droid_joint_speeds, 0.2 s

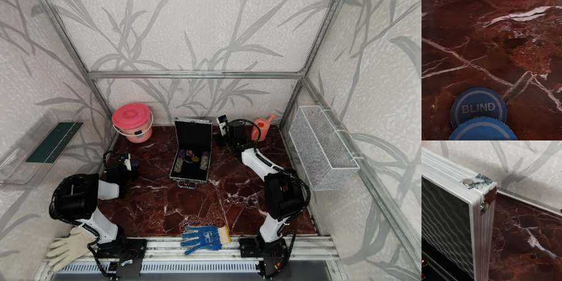R joints 18 99 71 1 -10 -5, 485 -122 212, 78 43 -45, 48 -88 -1, 57. L joints 11 99 26 41 4 3, 388 358 38, 85 7 -53, 8 -100 0, 45. Camera -123 -73 886, 64 -1 -77, -1 -100 0

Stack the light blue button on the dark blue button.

[0.00, 0.00, 0.00, 0.00, 0.00, 0.00, 0.40, 0.01, 0.28, 0.25, 0.01, 0.00, 0.00, 0.56]
